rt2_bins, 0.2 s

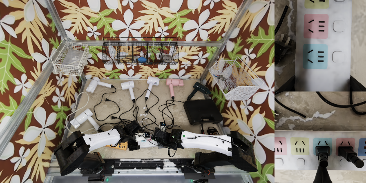R 132 -103 54, 29 3 -96, 10 -100 0, 0. L 142 61 27, 5 -41 -91, -99 -12 0, 78. Camera -108 68 887, 62 -1 -78, -1 -100 0

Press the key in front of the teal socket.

0 128 128 128 128 128 128 255 129 127 129 124 126 126 71
